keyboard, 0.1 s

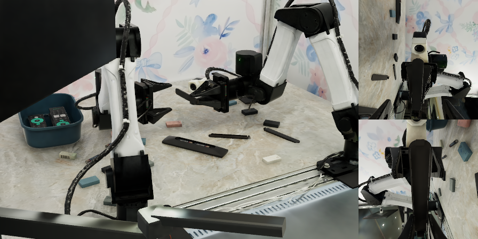R 49 517 1322, -86 3 -51, 5 100 -3, 17. L -27 518 1326, 84 3 53, -1 -100 7, 60. Camera 639, 1 40 92, 100 -1 0

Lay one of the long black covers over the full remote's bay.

R> x6 L> d3 w1
